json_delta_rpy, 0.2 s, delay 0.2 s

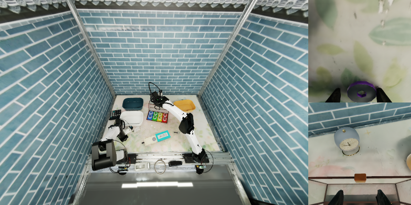R 496 -10 182, 72 -14 -68, -20 -98 0, 44. L 173 338 14, 2 1 -100, -70 -71 -2, 46. Camera -107 61 891, 63 -1 -77, -1 -100 1

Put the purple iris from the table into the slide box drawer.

{"right": {"position": {"x": 0.2, "y": -0.3, "z": 0.1}}, "left": {"position": {"x": -1.0, "y": 0.2, "z": -0.3}, "rotation": {"roll": -0.2, "pitch": 0.6, "yaw": -0.1}, "grip": 0.24}}
